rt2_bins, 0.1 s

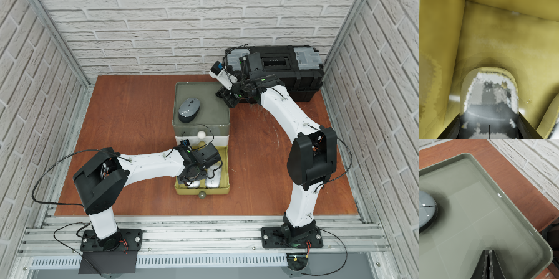R 457 -73 222, 44 62 -66, 83 -55 4, 0. L 227 39 35, 30 6 -95, 22 -98 0, 55. Camera -141 -39 908, 51 1 -86, -1 -100 -2

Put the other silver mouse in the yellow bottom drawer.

0 128 128 128 128 128 129 255 128 128 128 128 129 128 64
